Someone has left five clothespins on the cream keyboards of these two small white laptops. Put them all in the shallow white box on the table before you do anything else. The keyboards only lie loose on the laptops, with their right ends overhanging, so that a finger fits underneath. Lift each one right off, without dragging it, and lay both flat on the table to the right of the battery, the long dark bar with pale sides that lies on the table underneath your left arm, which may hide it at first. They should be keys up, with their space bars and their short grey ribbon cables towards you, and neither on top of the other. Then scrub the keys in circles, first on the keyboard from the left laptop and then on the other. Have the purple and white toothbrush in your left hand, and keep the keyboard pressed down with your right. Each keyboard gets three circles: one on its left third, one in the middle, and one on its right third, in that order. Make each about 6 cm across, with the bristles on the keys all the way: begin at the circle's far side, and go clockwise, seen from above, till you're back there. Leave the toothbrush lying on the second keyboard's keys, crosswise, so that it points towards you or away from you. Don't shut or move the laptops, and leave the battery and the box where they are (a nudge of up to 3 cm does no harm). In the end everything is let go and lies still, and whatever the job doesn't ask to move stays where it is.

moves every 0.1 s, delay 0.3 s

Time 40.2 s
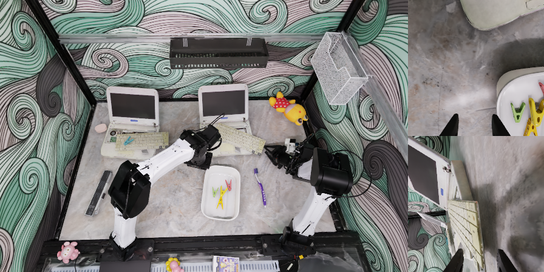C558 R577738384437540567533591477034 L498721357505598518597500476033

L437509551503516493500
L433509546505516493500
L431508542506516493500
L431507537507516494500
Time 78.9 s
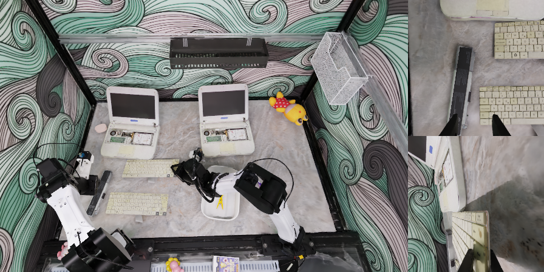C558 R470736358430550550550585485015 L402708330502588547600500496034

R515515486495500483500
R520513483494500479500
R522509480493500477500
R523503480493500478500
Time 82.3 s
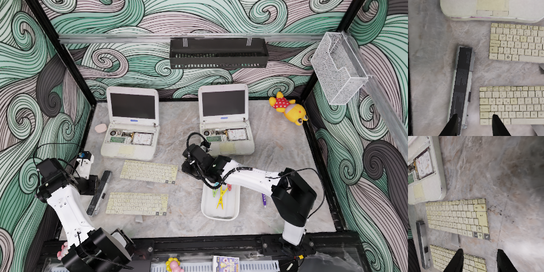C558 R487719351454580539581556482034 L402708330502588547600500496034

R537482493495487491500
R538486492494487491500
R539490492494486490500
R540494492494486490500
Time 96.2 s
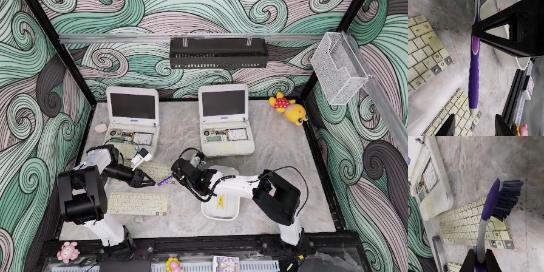C558 R475727350452571552564568465012 L455722335581559495548430448039

L514510505501497498500
L511508505501497498500
L509507504501497498500
L508507503501498498500
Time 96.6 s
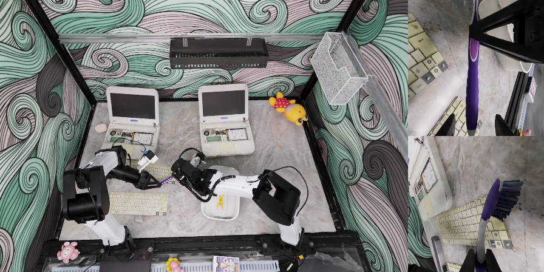C558 R475727350453571551564568464012 L460726335581558494547429447039

L508507502
L509507502
L506505501
L504502502500498498500
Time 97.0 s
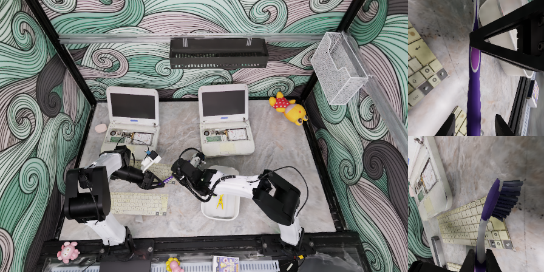C558 R475727350453571551564568464012 L463728336582558495546430446039

L501500503
L501500502500499498461
L500500501500499499461
L500500502501499499483
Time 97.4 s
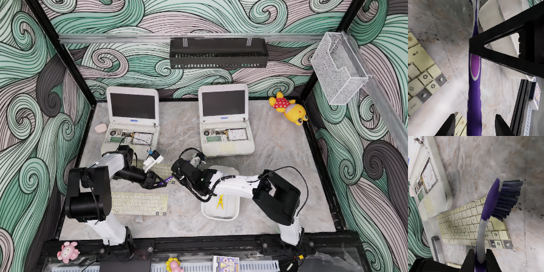C558 R475727350453571551564568464012 L465729337582557496546430446039

L500499502501499499488
L500499502501499499488
L500499502501499499488
hold
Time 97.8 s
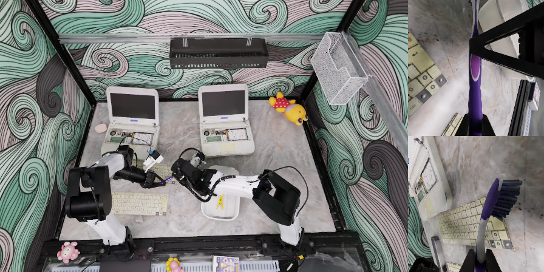C558 R475727350453572551564568464012 L465729337582557495546429446013

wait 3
R500500500501500501517
R500500500501500501517
R500500500500500501513
L500501498
R501502499 L499501496
L499501496
R508493493 L499501497
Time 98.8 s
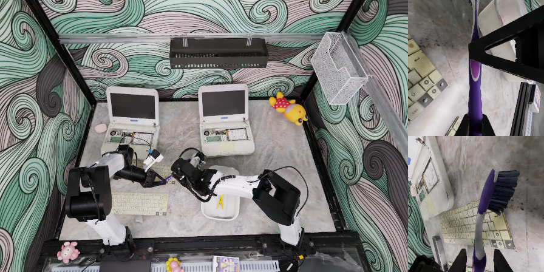C558 R475727350452571552564569465027 L465728338583556497545430445013

R514485486 L500501497
R513485489500494497500 L489501497500497504490
R508484496500488496500 L479502497502494508490
R504494506499482493500 L467503497505490512490
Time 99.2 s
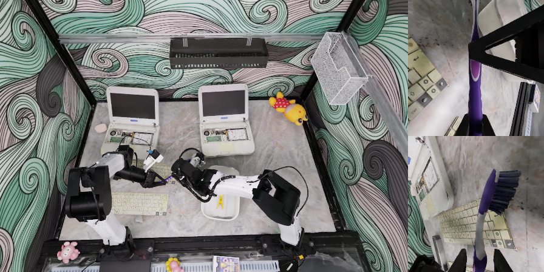C558 R476727349452571551564568465027 L466729338583555497545430445013

R501504510498478490500 L460503499507489516490
R498505516498476490500 L456505500507488518490
R495512514498474489500 L455507501507489519490
R496520509497473487500 L454509500507488519490
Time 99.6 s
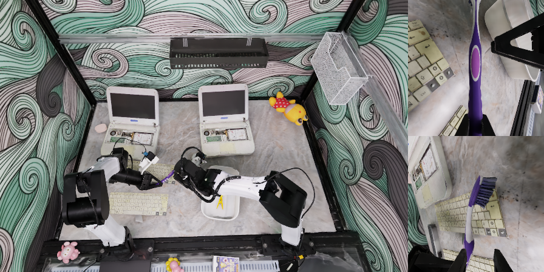C558 R477725346449573546569567471027 L462729336581558501550431447013

R498523507496472486500 L454509500507489519490
R498520507496472487500 L453508500508489519490
R499518508496472487500 L453507502509490520490
R501518508496473487472 L452507501509490521490
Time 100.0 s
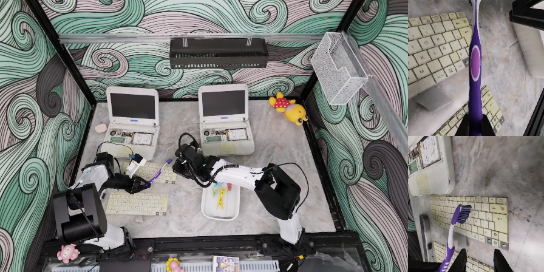C558 R474726353446577533579560489027 L448729335570569518568444453013

R502520507496473487472 L452506501509490521490
R504521505495473487491 L451506501508490521490
R505522504494473486500 L451505502508490521490
R508518500494480489500 L463504503506493517490
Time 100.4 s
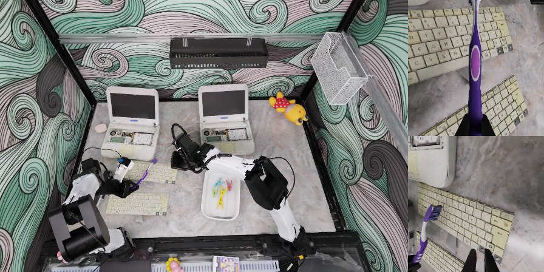C558 R471729358447583519585552510005 L435731334555577531581457461013

R510516497494484490500 L465503503506494516490
R513515494494487491500 L467503503506495515490
R508512497495488493500 L465502503506494515490
R509512498495491494500 L471501504505496513490
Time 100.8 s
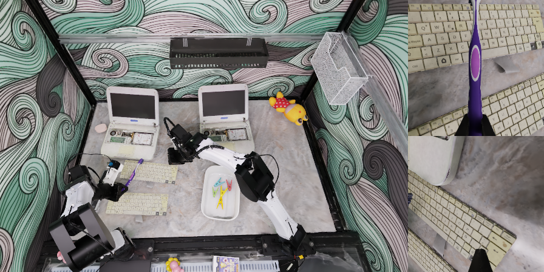C558 R469733362451587507584545529000 L424732333541582540590471469013

R510511497495495495500 L476503504504498512490
R510509497495498496500 L479505504502499511490
R509508497496499497500 L480507503501499510490
R507507499496500497500 L481507503500499509490
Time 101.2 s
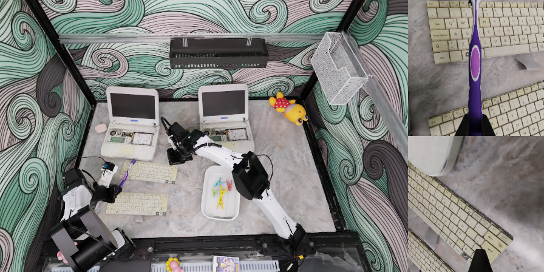C558 R469734362455589501583542538000 L418733332532583545594478474013

R507506499496500498500 L481508503500499508490
R506506500497500498500 L482510502499499507490
R505505499 L482509502499499507490
R502503499 L485507502500500507490
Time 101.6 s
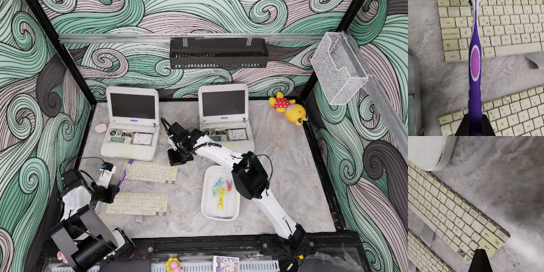C558 R470735362457590499583541539000 L415734332528584546595483474013

R500501499 L487505502500500507490
L488503502500500506490
L489503502500500506490
R498499500 L489503502500500505490
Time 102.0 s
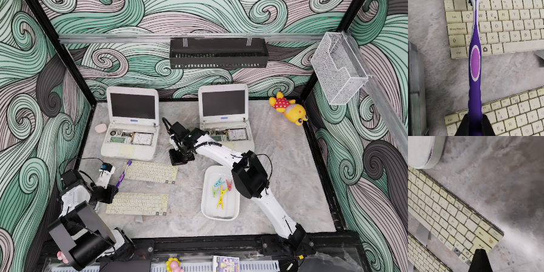C558 R472736362458591497584540538000 L413736332526585545595484475013

R498499500 L489502502500500505490
L491502502500500504490
L493500502501500504490
L496499502
